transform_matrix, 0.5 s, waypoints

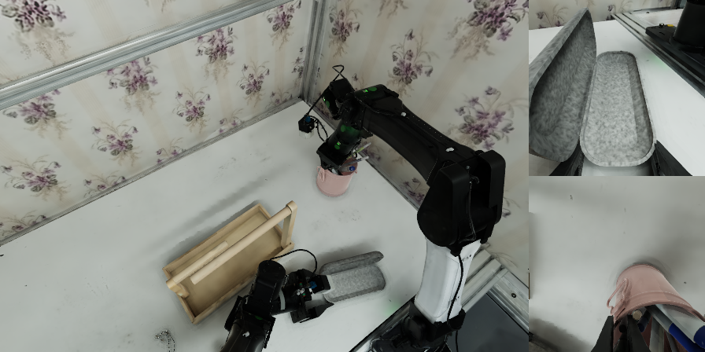R 424 -376 126, 15 8 -98, 27 -96 -4, 14. L 184 -189 12, -32 -86 -39, -94 35 1, 62. Camera 154 6 758, 44 -30 -85, -56 -83 0
right matrix: 0.951 0.269 0.154 0.424 0.259 -0.962 0.085 -0.376 0.171 -0.041 -0.984 0.126; gripper: 0.014
left matrix: -0.127 -0.938 -0.322 0.184 -0.364 0.346 -0.865 -0.189 0.923 0.007 -0.386 0.012; gripper: 0.062

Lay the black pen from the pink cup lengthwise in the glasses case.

right matrix: 0.949 0.271 0.163 0.425 0.261 -0.962 0.081 -0.377 0.179 -0.034 -0.983 0.127; gripper: 0.012
left matrix: -0.127 -0.938 -0.321 0.184 -0.363 0.345 -0.865 -0.188 0.923 0.007 -0.385 0.012; gripper: 0.053
